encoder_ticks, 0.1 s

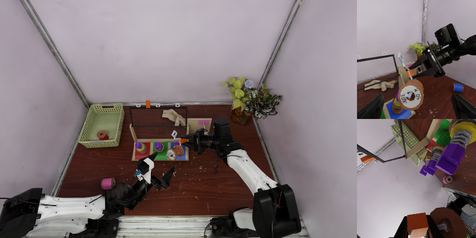R joints 15 76 50 -5 -55 100, 309 -87 236, 28 90 -33, -64 -7 -76, 21. L joints -74 68 24 52 -34 3, 186 -5 275, 76 -64 12, -64 -76 3, 90. Camera -112 -68 900, 63 0 -77, -1 -100 -1
2216,2916,2616,1995,1427,3188,21,1210,2820,2317,2641,1660,2082,90

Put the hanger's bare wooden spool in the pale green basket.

2225,2920,2647,1945,1386,3170,0,1210,2819,2316,2636,1661,2082,91
